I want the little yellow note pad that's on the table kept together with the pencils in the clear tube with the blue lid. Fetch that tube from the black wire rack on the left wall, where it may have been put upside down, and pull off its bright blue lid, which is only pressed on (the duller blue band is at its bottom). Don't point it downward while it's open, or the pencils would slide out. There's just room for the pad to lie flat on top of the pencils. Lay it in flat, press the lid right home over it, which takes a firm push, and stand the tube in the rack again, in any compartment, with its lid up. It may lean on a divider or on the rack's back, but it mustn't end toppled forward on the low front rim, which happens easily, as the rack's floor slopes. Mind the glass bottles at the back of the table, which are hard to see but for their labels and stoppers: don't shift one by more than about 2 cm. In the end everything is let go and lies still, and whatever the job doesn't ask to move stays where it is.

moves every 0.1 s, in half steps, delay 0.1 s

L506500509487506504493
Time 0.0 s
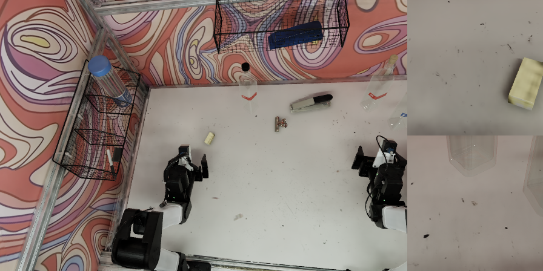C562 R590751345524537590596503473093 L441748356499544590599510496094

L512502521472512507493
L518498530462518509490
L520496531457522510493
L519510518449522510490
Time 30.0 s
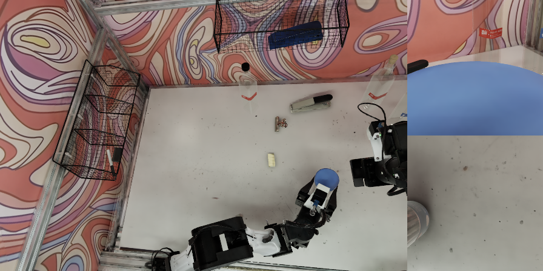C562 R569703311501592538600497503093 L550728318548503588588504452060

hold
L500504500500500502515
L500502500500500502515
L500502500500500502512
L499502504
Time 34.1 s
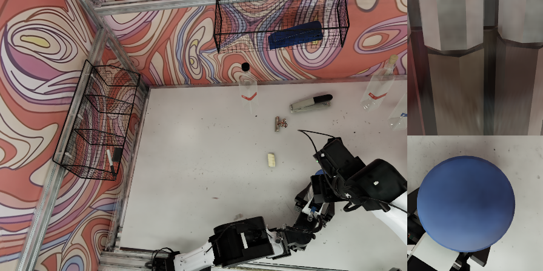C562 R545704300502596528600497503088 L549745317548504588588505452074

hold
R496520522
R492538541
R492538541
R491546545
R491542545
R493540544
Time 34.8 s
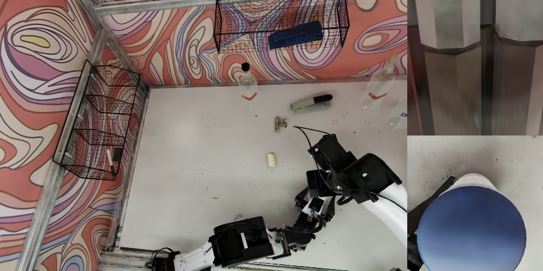C562 R543709305503596527600496502088 L550745317548504588588505452074

R495542536
R495540524
R497538516
R498528512
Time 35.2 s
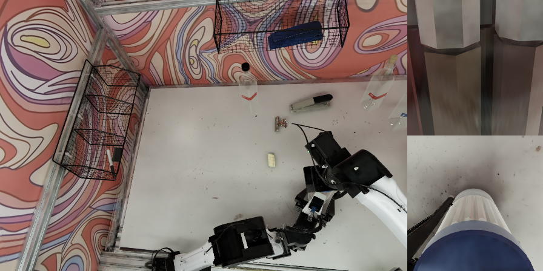C562 R543714310504596528600496502088 L550745317548504588588505452074

R498526510
R498524508
R501528506
R501526504
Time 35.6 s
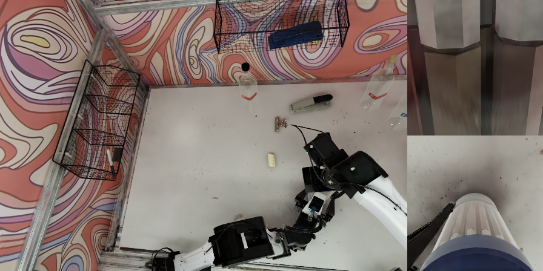C562 R542717310503596528600496502088 L550745317548504588588505452074

R501524504
R501516504
R501510504
R502506502
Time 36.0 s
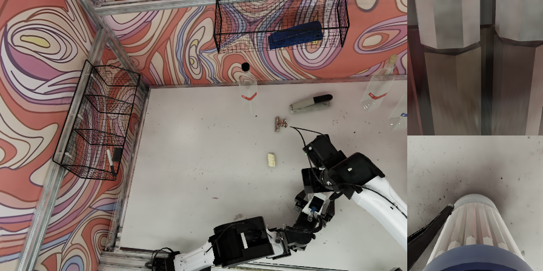C562 R542720311504596528600495502088 L550745317548504588588505452074

R502506500
R502506500
R502504500
hold
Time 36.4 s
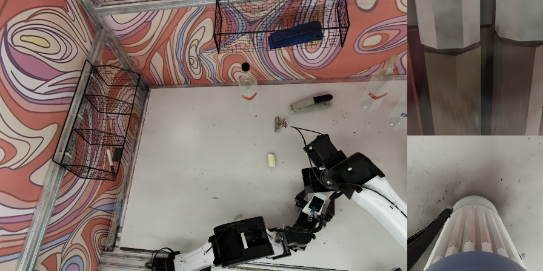C562 R543721311504596528600496503088 L550745317548504588588505452074

hold
R498496498
R500496498
hold
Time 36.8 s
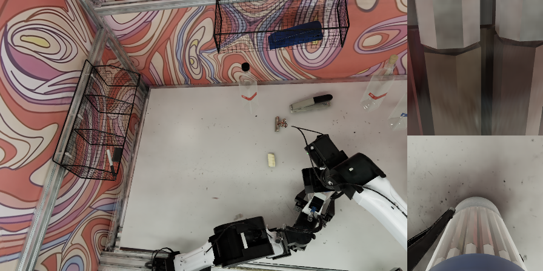C562 R543721311502596528600497504088 L550745317548504588588505452074

hold
hold
hold
R500500500500500498460 L500500500500500500472
R500500500500500498460 L500500500500500500472
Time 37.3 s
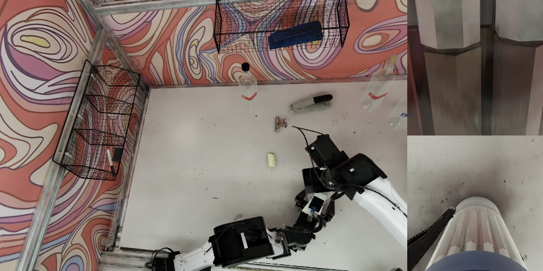C562 R543721311502596528600497504088 L550745317548504588588505452074

R500500500500500500479 L500502498500500500484
R498500500500500500486 L500500498502500500486
R496500499500498500486 L500500498502500500486
R496500499500498500486 L500500498502500500486
L493530496498500512490
L487560495495500524490
L485564495495500525490
L479592494493500535490
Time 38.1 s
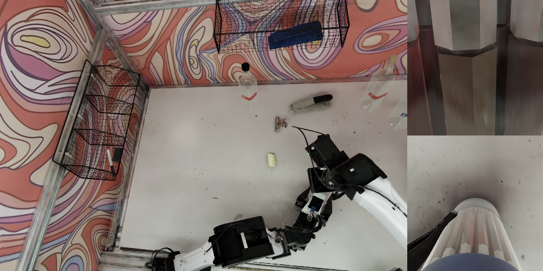C562 R543721311502596528600496503062 L549745317548504588588504452061

L471622492491500547490
L471626492490500549490
R499482504 L471624492491500547490
R501464506 L471622492491498547490
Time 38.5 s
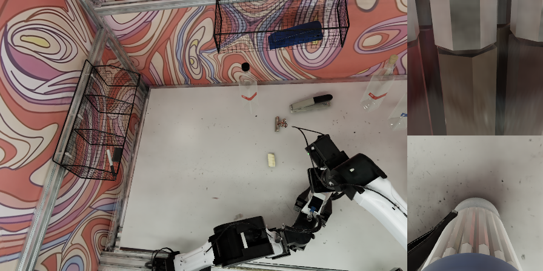C562 R543721311502596528600497504062 L549745317548504588588505452061

R500448508 L471622492491498547490
R498436510 L471622494489498547490
R498432510505500503490 L470624496491498547490
R501432506509502504490 L471628494490498551490
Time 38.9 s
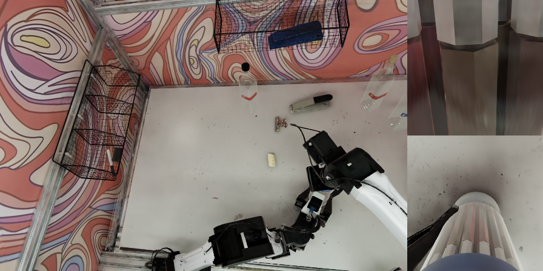C562 R543719311504597524600495505062 L549744317549502587587503451061

R502452502505502503490 L473622495490498549490
R508474491 L473622495489498547490
R508476489 L473622495489498547490
R506478491 L473620495489498545490
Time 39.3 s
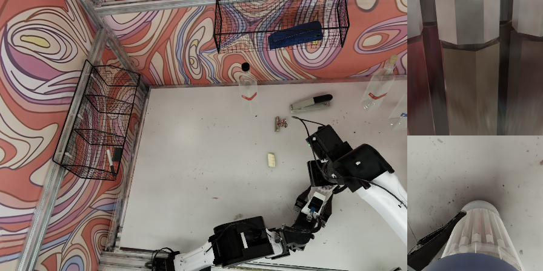C562 R542710312501596529600498504062 L549746317549503587587505451060

R506478491 L473622495489498547490
R505480493 L473620495489498545490
R505486495 L471622494489498547490
R505496495495502497490 L471622494489498547490
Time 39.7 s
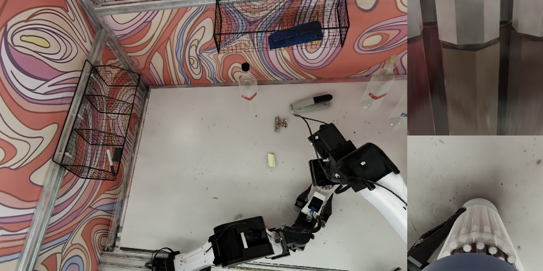C562 R542706312500595530600498504062 L549746317549503587587505451060

R503502496495502497490 L471620494489498545490
R502504498495502497490 L471622494489498547490
L471622494489496547490
L471622494489496545490
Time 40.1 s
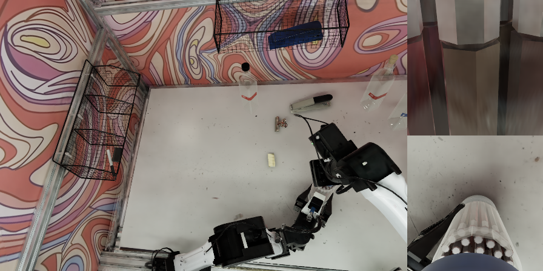C562 R543705311501596529600498504062 L549746317549503587587505451060

L471622494489498547490
L473622495489498547490
L473620495489498545490
L473620495489498545490
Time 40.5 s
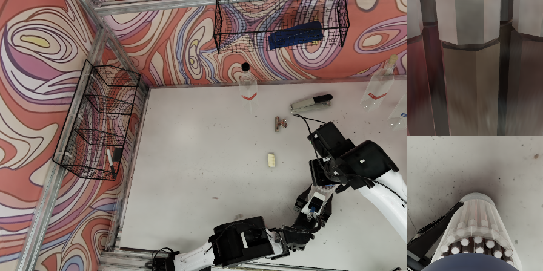C562 R543706311502596528600497505062 L549746317549503587587505451060

L471620494489498545490
L471622494489498547490
R470496506 L471620494489496545490
R442494513 L471622494489496545490
R417492516 L471622494489498547490
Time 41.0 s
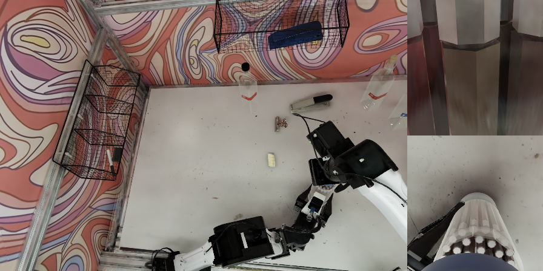C562 R541705312501596528600497504062 L549746317549503587587505451060

R441498509 L470620496489498547490
R447498508501506496490 L470620496489498545490
R447496510501508494490 L471620494489498545490
R430496515503506496490 L471622494489498545490
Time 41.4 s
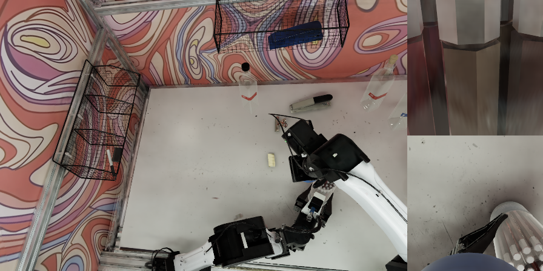C562 R530705314500596527600499505062 L549746317549503587587505451060

R426516514501504496490 L471622494489496547490
R433532511499506494490 L471620494489496547490
R452530507499506494490 L471620494489498545490
R460544508501506494490 L473622495489498545490
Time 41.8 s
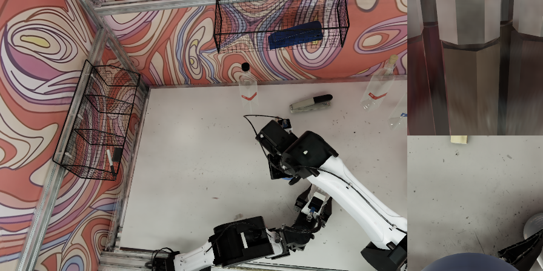C562 R517706317500596527600499504062 L549746317549503587587505451060

R466558507503504496490 L473622495489498547490
R469560510505504497490 L471620494489498547490
R469574512505502497490 L471620494489498545490
R470578517508502500490 L471620494489498545490
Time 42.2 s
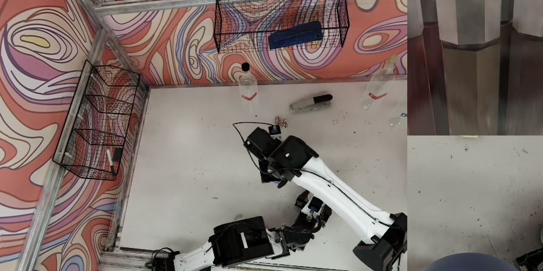C562 R511715317503597525600496503062 L549746317549503587587505451060

R473590515508502500490 L471622494489498545490
R477562514508502502490 L471622494489496547490
R474554517511502504490 L471622494489496547490
R472560519511502504490 L471620494489496545490
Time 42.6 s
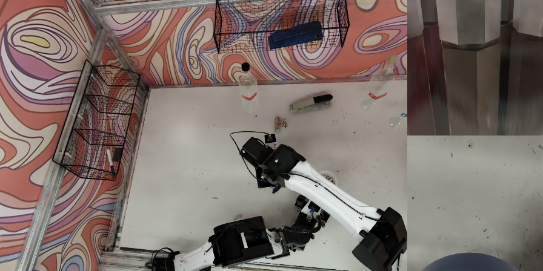C562 R508727317504597524600495502062 L549746317549503587587505451060

R475584511508502502490 L470620496489498545490
R480564510508500500490 L470620496489498547490
R477568512508500500490 L470622496489498547490
R475574513508500502490 L473622495489498545490
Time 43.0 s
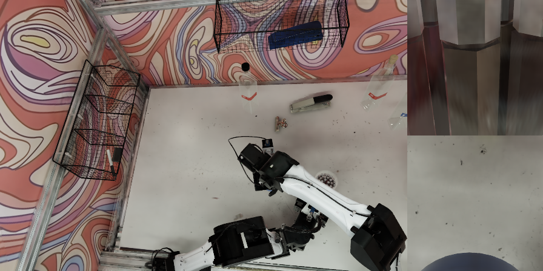C562 R506737318503597525600496501062 L549746317549503587587505451060

R476590509506500499490 L471620494489496545490
R482574509 L471622494489496547490
R480572508506500499490 L471620494489498547490
R480574510508502502490 L470620496489498545490
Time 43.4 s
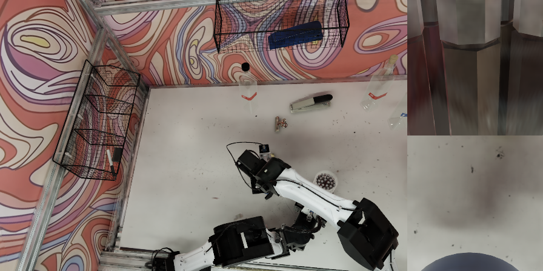C562 R503748319503597525600496501062 L549746317549503587587505451060

R478588508506502499490 L471622494489498547490
R485574505 L473620495489498545490
R489556504 L471622494489498545490
R495538503506500499490 L471622494489496547490
